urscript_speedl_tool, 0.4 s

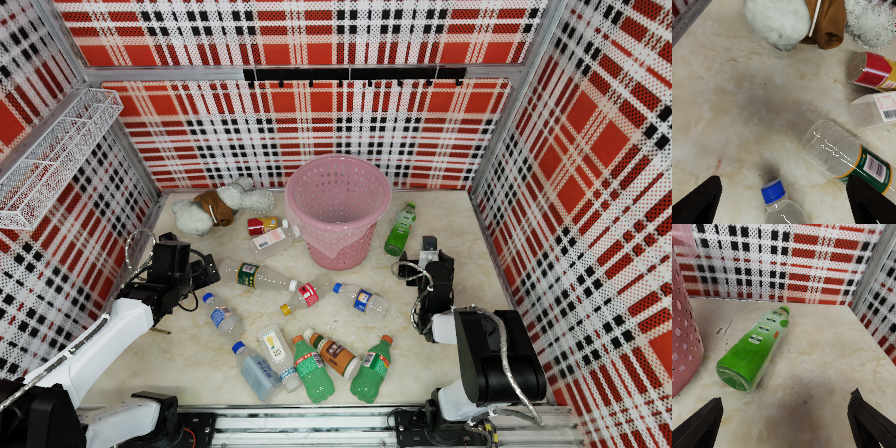R 235 764 518, 9 29 95, 99 -9 -7, 89. L -366 744 451, -13 73 67, 93 -15 34, 89. Camera 878, 0 77 64, 100 0 0

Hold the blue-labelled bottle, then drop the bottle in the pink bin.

speedl(in_tool([0.000, 0.000, 0.000, 0.00, 0.00, 0.00]), a=5) # right
rq_move(0) # right
speedl(in_tool([-0.088, 0.062, -0.024, 0.60, -0.84, -0.52]), a=5) # left
rq_move(0) # left
